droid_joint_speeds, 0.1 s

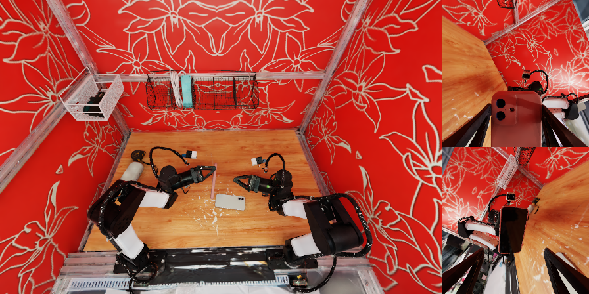R joints 12 83 21 62 -62 56, 267 -94 187, 27 96 0, 54 -15 -83, 93. L joints -27 99 34 70 44 -65, 309 13 199, 32 -95 8, -47 -8 88, 74. Camera -131 -14 866, 65 -1 -76, -2 -100 0

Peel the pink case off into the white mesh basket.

[-0.32, -0.22, 0.11, -1.33, -0.34, -1.56, 0.00, -0.06, 0.07, 0.14, -0.22, 0.26, 0.69, 0.65]
